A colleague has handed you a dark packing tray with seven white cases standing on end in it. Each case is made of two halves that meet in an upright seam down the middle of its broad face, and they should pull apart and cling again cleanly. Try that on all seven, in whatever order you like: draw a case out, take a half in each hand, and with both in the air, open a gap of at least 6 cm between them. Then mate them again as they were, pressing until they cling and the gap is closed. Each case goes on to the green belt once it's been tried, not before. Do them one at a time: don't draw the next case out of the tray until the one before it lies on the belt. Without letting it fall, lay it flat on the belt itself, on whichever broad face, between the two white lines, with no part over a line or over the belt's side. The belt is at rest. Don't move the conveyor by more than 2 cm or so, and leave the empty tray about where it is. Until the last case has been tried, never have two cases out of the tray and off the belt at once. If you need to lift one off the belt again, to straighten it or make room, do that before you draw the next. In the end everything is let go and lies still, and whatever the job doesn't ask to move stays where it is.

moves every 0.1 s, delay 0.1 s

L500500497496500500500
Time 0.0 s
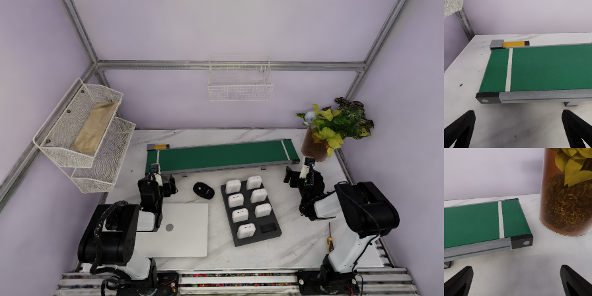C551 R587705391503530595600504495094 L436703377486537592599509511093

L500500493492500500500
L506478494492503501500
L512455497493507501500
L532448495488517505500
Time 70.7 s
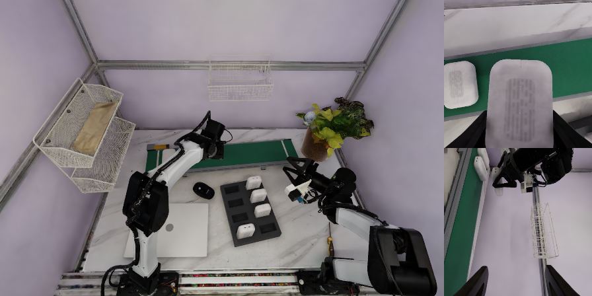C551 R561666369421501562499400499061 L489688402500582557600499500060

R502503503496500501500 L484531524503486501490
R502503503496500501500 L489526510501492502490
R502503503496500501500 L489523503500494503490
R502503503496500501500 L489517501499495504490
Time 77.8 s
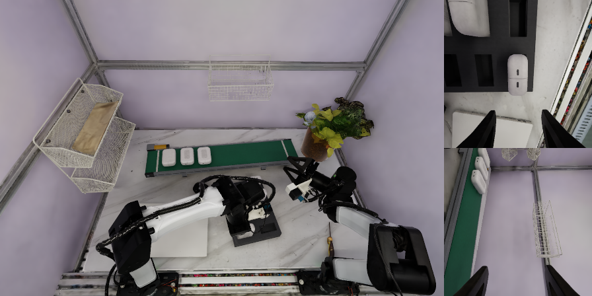C551 R562666370421502562500400502061 L518692319520598502521498402047

L511514506504500494500
L514529506504500494500
L517538507504500495500
L517537507503500496500
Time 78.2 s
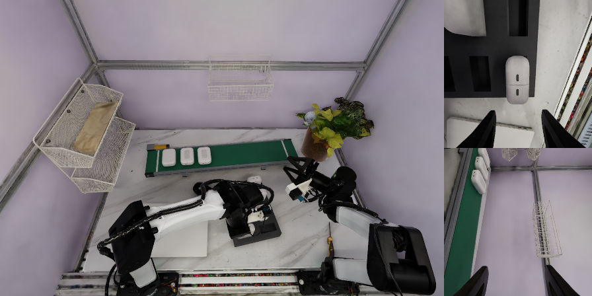C551 R562666370421502562500400502061 L518700319521598503520499402047

L515534506502499497500
L511522505502499498500
L508514504502499498500
L506506504502499498500
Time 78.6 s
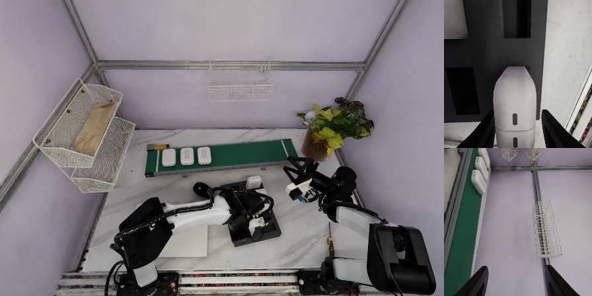C551 R562666370421502562500400502061 L521710319520598502519498402047

L503504503
L502502503
L501502503
L501502502
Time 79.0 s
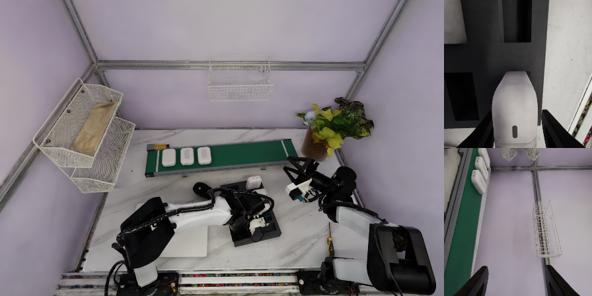C551 R562666370421502562500400502061 L521711319521598502519498402047

L501502502
L501501502
L501500503
L500500502501499500465
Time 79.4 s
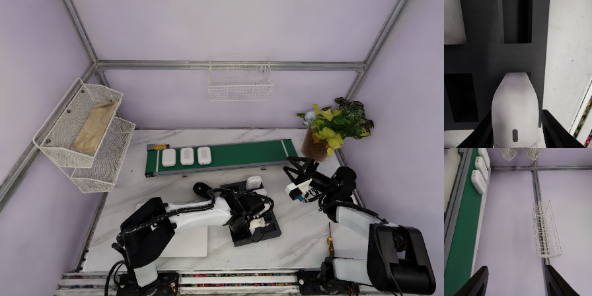C551 R562666370421502562500400502061 L521711320522598503519499402047

L500500501500499500465
L499500500500499500481
L499500500500499500485
L497492499499500502485
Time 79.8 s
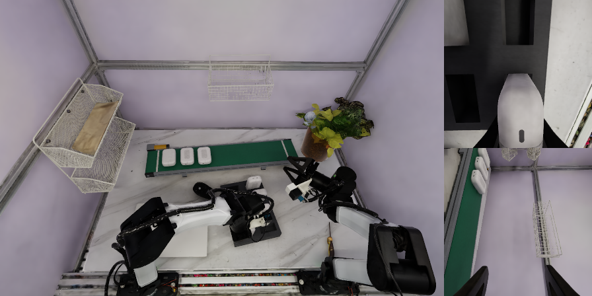C551 R562666370421502562500400502061 L522711320522598504520499402027

L495484498498500504485
L494471497498500504490
L495460497498500504490
L497445502502501501490
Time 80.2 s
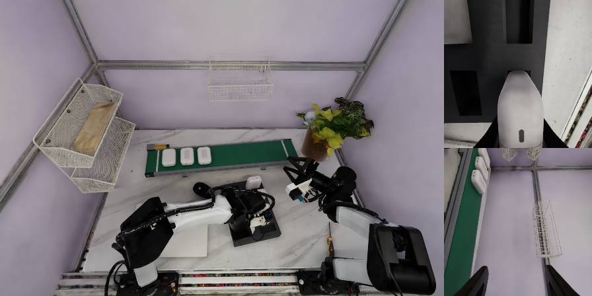C551 R562666370421502562500400502061 L521706320518598502521498402027

L500432507507502498490
R497501498500499500500 L504423519521508490490
R494501496499497500500 L505419529535514483490
R487501491499494500500 L499429531543520481490
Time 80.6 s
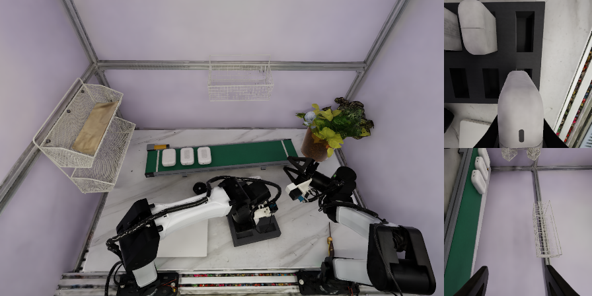C551 R562666370421502562500400502061 L522688324525596515517511402027

R480501486499491500500 L497440532547524481490
R469502480499487500500 L498454531548527482490
R463503475499485500500 L503457532550529480490
R458505472498483500500 L506455533553531477490
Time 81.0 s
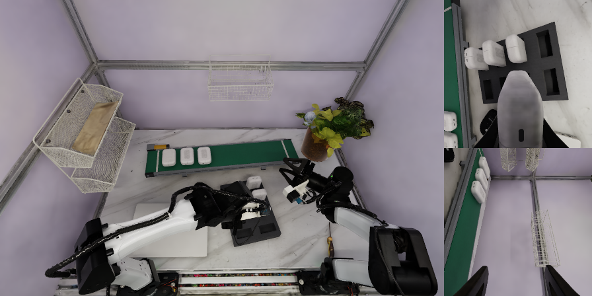C551 R554665366415501553500400500061 L517680329546579540497547412027

R456506470498482500500 L509447533556532474490
R460507471497483500500 L511441532559533473490
R465508474497485499500 L511436529562534473490
R472508480497488499500 L509435525561532474490
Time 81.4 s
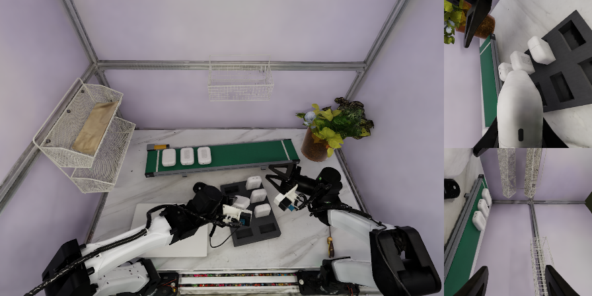C551 R542664358408500538500400500061 L513680337566554552487576437027

R477508483497490499500 L507433520560530475490
R484508489497492499500 L507436514552525479490
R488508493497494499500 L505442510545520483490
R493507497496496499500 L503453505534514487490
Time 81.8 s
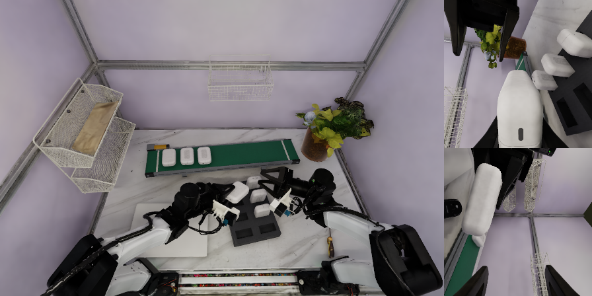C551 R535665353404500528499400499061 L512676348585519549492597477027

R495507498497498499500 L501466504525509491490
R496506498497498499500 L501473501518506494490
R497507498497498499500 L500476499514504495490
R497507499496499499500 L500477499511503496490
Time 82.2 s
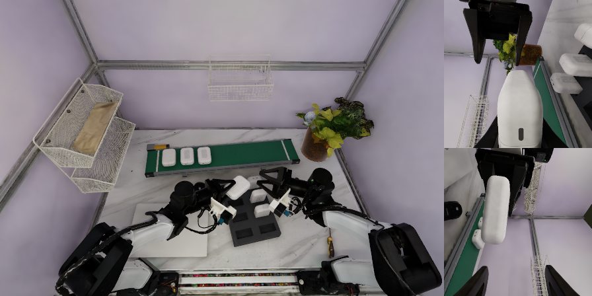C551 R534664353404500528499400499061 L512672349589508545495599491027

R497507499496499499500 L499480500509502496490
R497507499497499500500 L499482500508501497490
R498505500 L499482500508501496490
R500503500 L499484500507500497490
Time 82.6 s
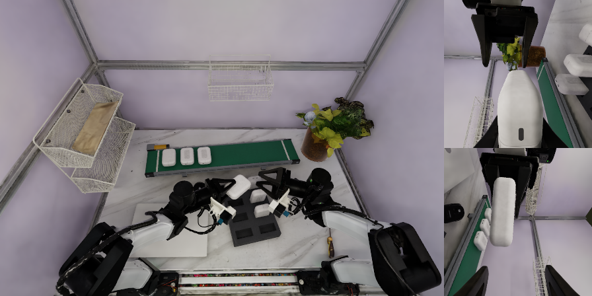C551 R534666353404502527499400501061 L512671349589506545496600494027

R500500499 L499487500505500498490
L500492500503500499490
L500494500
L500495501
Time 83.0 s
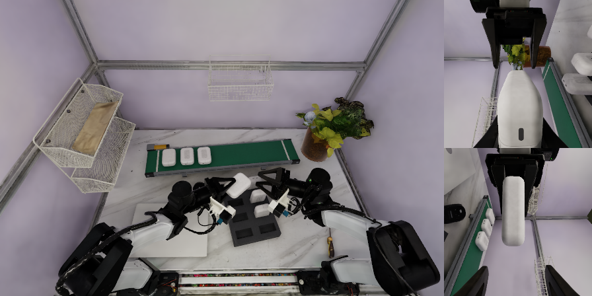C551 R534666353404501526499400501061 L512668349590502544498600499027

L500496501
L500497501
R501502499 L500498501
R501502499 L500498501
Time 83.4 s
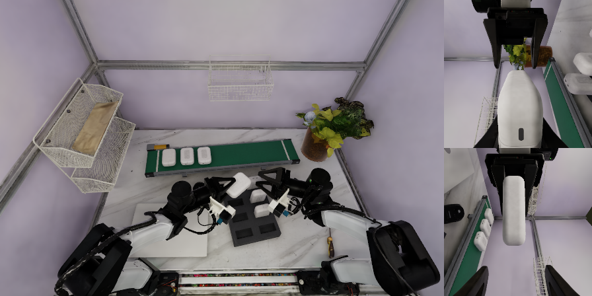C551 R533666353404501526499400501061 L512668349590502545498600499027

R500502500
hold
hold
hold
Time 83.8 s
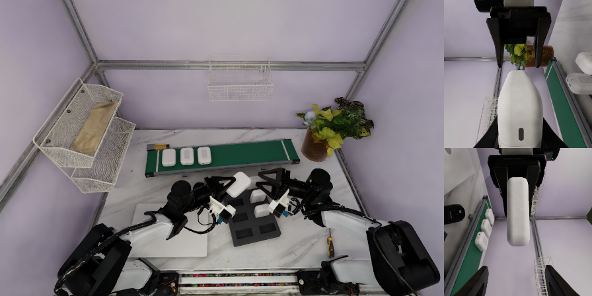C551 R534666353404501526499400502061 L512667349589501545499600500027

L500502500
L500502500
hold
hold
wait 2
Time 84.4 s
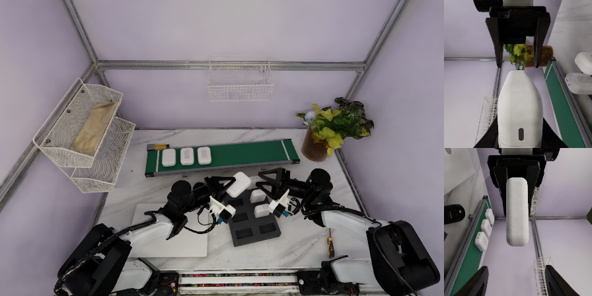C551 R534666353404501526499400502061 L512667349589502545498600500027

hold
R496500501500502500500
R491500503500504500500
R481500500500505500500
R475500498500506499500
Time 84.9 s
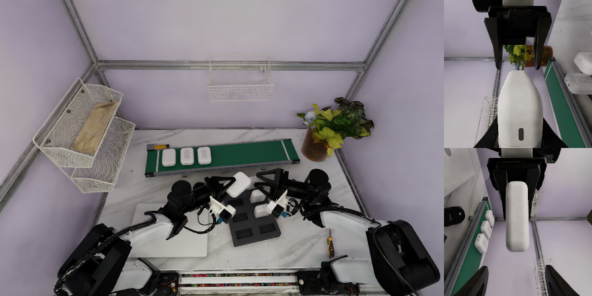C551 R531666352403501526499400502061 L512667349589502545498600500027

R472500495500505499500
R474500494500505499500
R481499496500504500492
R487498498501504500492
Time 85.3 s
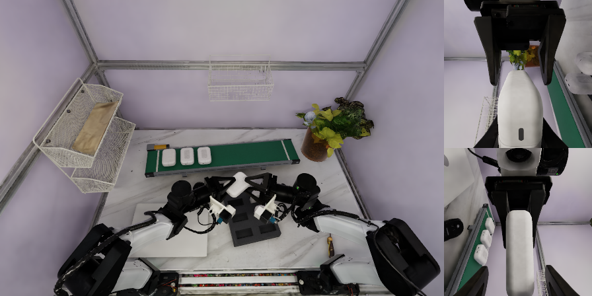C551 R521667347403502525499400503059 L512667349589502545498600500027

R495498502501503500489
R498498503501502500493
R500499504501502500462
R500498503501502500465
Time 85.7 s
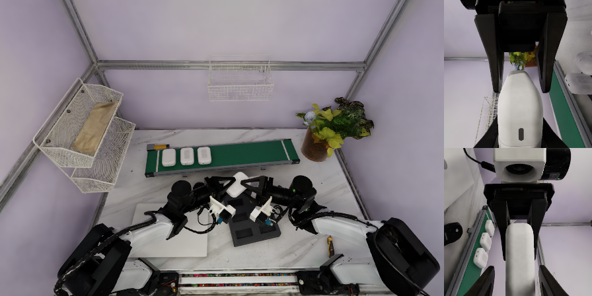C551 R519667346403502526499400502031 L512667349589502545498600499027

R501499503501502500482
R500500503500502499486 L500498500
R500500503500502499486 L496498505501498499490
R500500503500502499486 L491498510501496499490
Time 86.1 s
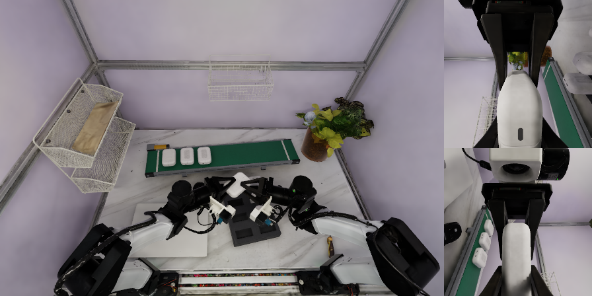C551 R519667346403502526499400502027 L512668349589503545498600499027

R501499503 L479498520501492499490
R501499503 L469498529501488499490
R502500502 L459498538501483499490
R503500501 L450498545501478499490
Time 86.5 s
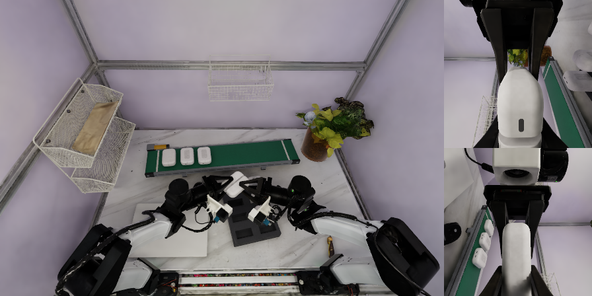C551 R518667346404503527498400503027 L505667355586502550498600500027

R503497501 L465500530500484500490
R502496500 L477502518499490500490
R501495499 L488502510499494500490
R500495498 L493502506499496500490
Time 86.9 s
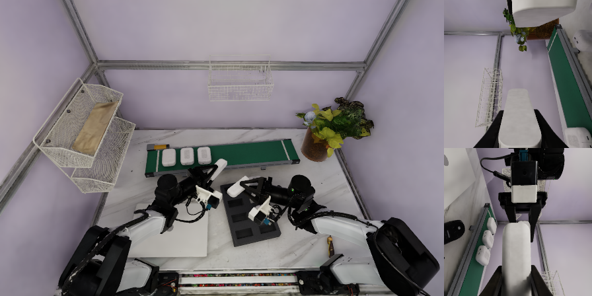C551 R518668347404504528497400504027 L496667362579501562499600500027

R500495497 L497502504
R500496498 L498502503
R500497498 L498502503
R500498498 L498502503
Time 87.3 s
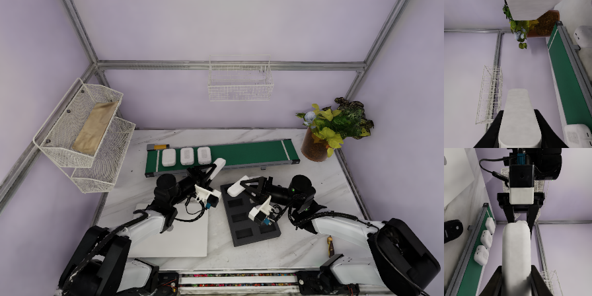C551 R518667347404503528498400503027 L495667363578501562499600500027

L498503502
L499502502
L499502501
L499502501
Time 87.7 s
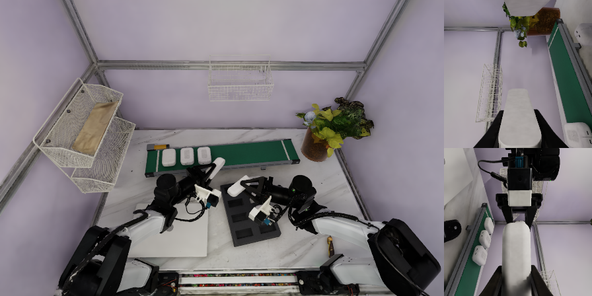C551 R518666347404502528498400502027 L495667363577501563499600500027

L500502500
L500502500
L500502500
L500502500
L500502500
L500502500
L500502500
L500502500
hold
hold
L500502500
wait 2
L507501495500503500490
L513500491500505500490
L523500483500508500490
L530500477500511500490
L533500474500512500490
